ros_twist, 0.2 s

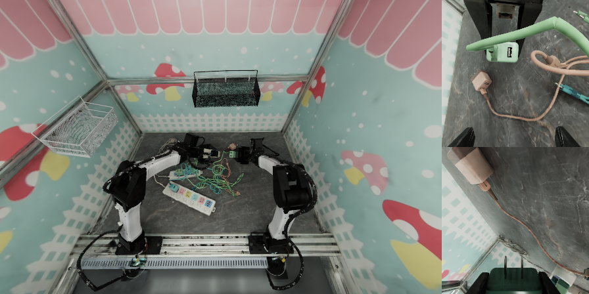R 457 -165 92, 52 62 -59, -79 8 -61, 40. L 429 -37 124, 29 -76 -58, -85 8 -53, 67. Camera -58 -76 795, 63 0 -77, -1 -100 0

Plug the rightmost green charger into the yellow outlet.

right_twist: {linear: {x: -0.003, y: 0.002, z: 0.005}, angular: {x: 0.00, y: 0.00, z: 0.02}}
right_gripper: {position: 0.000}
left_twist: {linear: {x: 0.003, y: -0.041, z: -0.042}, angular: {x: -0.01, y: 0.00, z: 0.02}}
left_gripper: {position: 0.067}
